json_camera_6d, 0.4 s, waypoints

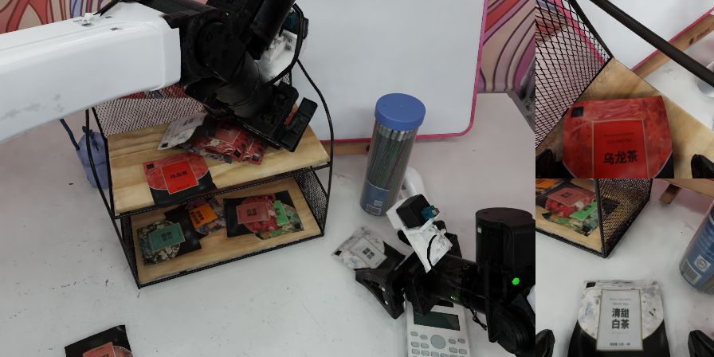R 173 114 645, -59 -12 80, 73 -51 46, 93. L 0 -87 610, 25 14 96, 82 49 -29, 94. Camera 572, -2 -70 -71
{"right": {"position": [0.173, 0.114, 0.645], "rotation": [-0.354, -0.849, -0.393, 0.727, -0.514, 0.456], "gripper": 0.093}, "left": {"position": [0.000, -0.087, 0.610], "rotation": [0.506, -0.862, -0.004, 0.824, 0.485, -0.293], "gripper": 0.094}}

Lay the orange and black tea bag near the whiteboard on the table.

{"right": {"position": [0.173, 0.116, 0.646], "rotation": [-0.355, -0.851, -0.387, 0.727, -0.511, 0.459], "gripper": 0.094}, "left": {"position": [0.000, -0.088, 0.618], "rotation": [0.490, -0.871, -0.030, 0.831, 0.477, -0.286], "gripper": 0.094}}
